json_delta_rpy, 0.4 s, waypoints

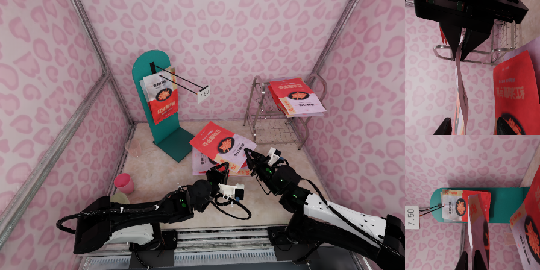R 266 -105 288, 89 46 5, 5 1 -100, 5. L 199 -11 268, 78 -63 -7, -17 -10 -98, 43. Camera -145 95 870, 66 -2 -75, -3 -100 0

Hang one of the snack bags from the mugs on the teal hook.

{"right": {"position": {"x": -0.1, "y": 0.1, "z": 0.0}, "grip": 0.01}, "left": {"position": {"x": 18.1, "y": -25.7, "z": 19.8}, "rotation": {"roll": 2.3, "pitch": -5.8, "yaw": -2.4}, "grip": 0.47}}
